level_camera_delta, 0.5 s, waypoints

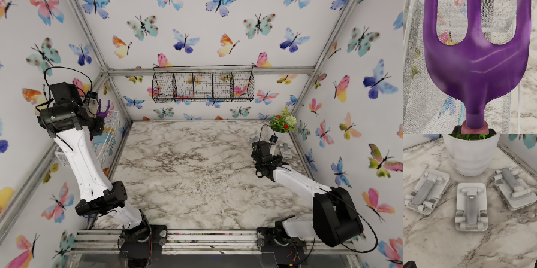R 330 733 490, 45 54 72, 85 -1 -52, 90. L -416 462 434, -35 75 56, 93 36 10, 19. Camera 881, -1 76 65, 100 2 0

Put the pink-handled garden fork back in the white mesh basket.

R500500500500500500501 L459567511477505495481
